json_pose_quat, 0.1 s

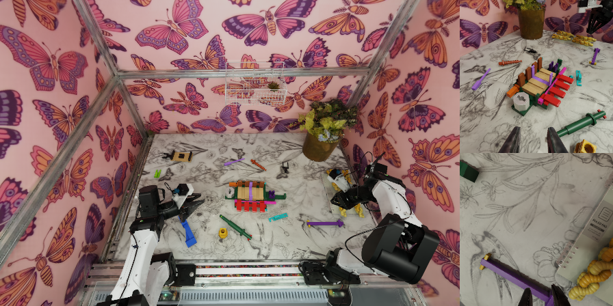R 245 -367 111, 26 27 -93, 47 -87 -12, 16. L 225 186 184, 48 -84 -27, -87 -50 0, 28. Camera -120 61 885, 63 1 -78, -1 -100 -2
{"right": {"position": [0.245, -0.367, 0.111], "rotation": [0.102, -0.954, -0.232, -0.160], "gripper": 0.016}, "left": {"position": [0.225, 0.186, 0.184], "rotation": [0.304, 0.690, -0.400, 0.521], "gripper": 0.028}}

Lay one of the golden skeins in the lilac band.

{"right": {"position": [0.234, -0.405, 0.113], "rotation": [0.074, -0.975, -0.169, -0.122], "gripper": 0.017}, "left": {"gripper": 0.027}}
